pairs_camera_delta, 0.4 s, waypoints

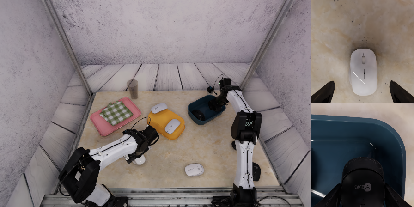R 407 13 1081, -3 33 94, 86 -47 19, 61. L -105 261 853, -20 42 89, 79 -46 40, 85. Camera 885, -1 -66 -75

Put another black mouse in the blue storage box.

R: position x=-7 y=+17 z=+23 rotation rx=-0.7 ry=-2.4 rz=-0.5 grip=-41 | L: position x=+0 y=+0 z=+0
